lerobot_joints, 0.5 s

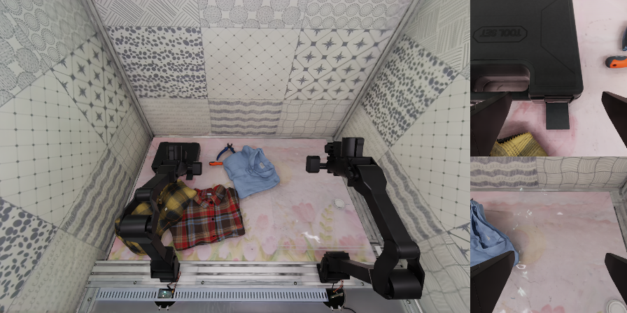R joints 1 71 73 -46 -1 1, 351 -295 269, 73 3 -68, 1 -100 -2, 86. L joints 0 97 60 -12 1 2, 444 302 98, 67 -1 -75, -3 -100 -1, 86. Camera -115 61 868, 63 0 -78, 0 -100 1
{"right_j1.pos": 0.9, "right_j2.pos": 70.9, "right_j3.pos": 73.4, "right_j4.pos": -45.6, "right_j5.pos": -0.8, "right_j6.pos": 1.1, "right_grip.pos": 100, "left_j1.pos": 0.0, "left_j2.pos": 96.8, "left_j3.pos": 60.3, "left_j4.pos": -11.7, "left_j5.pos": 0.8, "left_j6.pos": 1.7, "left_grip.pos": 100}

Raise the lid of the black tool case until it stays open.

{"right_j1.pos": 0.9, "right_j2.pos": 70.9, "right_j3.pos": 73.4, "right_j4.pos": -45.6, "right_j5.pos": -0.8, "right_j6.pos": 1.1, "right_grip.pos": 100, "left_j1.pos": -0.1, "left_j2.pos": 103.0, "left_j3.pos": 61.9, "left_j4.pos": -7.0, "left_j5.pos": 0.5, "left_j6.pos": 1.4, "left_grip.pos": 100}
